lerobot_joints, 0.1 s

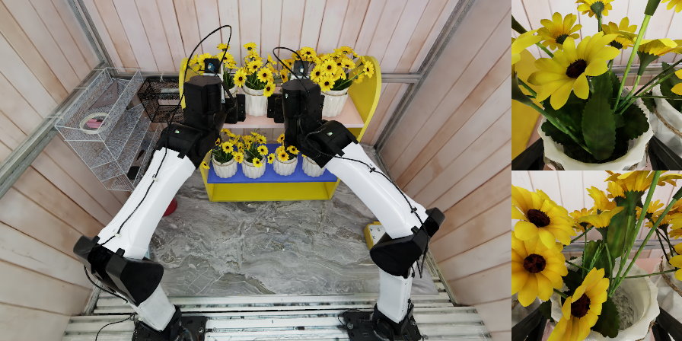R joints 40 115 132 -30 45 8, 492 -56 458, 98 -10 -17, -10 -99 1, 94. L joints -24 100 114 -27 -19 -4, 493 142 458, 97 -8 -21, -8 -100 1, 93. Camera -50 61 802, 63 -1 -77, -2 -100 0
{"right_j1.pos": 40.0, "right_j2.pos": 114.9, "right_j3.pos": 132.1, "right_j4.pos": -29.6, "right_j5.pos": 44.9, "right_j6.pos": 7.7, "right_grip.pos": 100, "left_j1.pos": -24.1, "left_j2.pos": 100.2, "left_j3.pos": 114.4, "left_j4.pos": -27.2, "left_j5.pos": -19.1, "left_j6.pos": -4.4, "left_grip.pos": 98}

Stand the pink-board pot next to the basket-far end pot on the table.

{"right_j1.pos": 38.1, "right_j2.pos": 119.1, "right_j3.pos": 139.7, "right_j4.pos": -31.7, "right_j5.pos": 41.7, "right_j6.pos": 6.6, "right_grip.pos": 100, "left_j1.pos": -22.9, "left_j2.pos": 103.8, "left_j3.pos": 119.4, "left_j4.pos": -27.2, "left_j5.pos": -17.3, "left_j6.pos": -3.1, "left_grip.pos": 100}
